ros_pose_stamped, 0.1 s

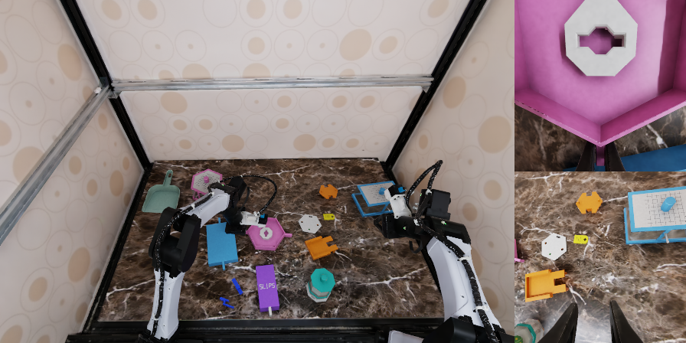R 328 -338 197, 60 22 -77, 18 -97 -13, 31. L 385 109 26, -2 -26 -97, -100 6 0, 8. Camera -109 38 907, 67 2 -74, 2 -100 -1
right_pose: {position: {x: 0.3283, y: -0.3376, z: 0.1973}, orientation: {x: -0.938, y: -0.064, z: -0.328, w: 0.094}}
right_gripper: {position: 0.0306}
left_pose: {position: {x: 0.3852, y: 0.1090, z: 0.0257}, orientation: {x: 0.680, y: -0.722, z: 0.089, w: 0.094}}
left_gripper: {position: 0.0079}

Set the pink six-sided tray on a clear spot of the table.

right_pose: {position: {x: 0.3280, y: -0.3376, z: 0.1972}, orientation: {x: -0.938, y: -0.064, z: -0.328, w: 0.094}}
right_gripper: {position: 0.0313}
left_pose: {position: {x: 0.3891, y: 0.1087, z: 0.0165}, orientation: {x: 0.680, y: -0.722, z: 0.090, w: 0.092}}
left_gripper: {position: 0.0000}
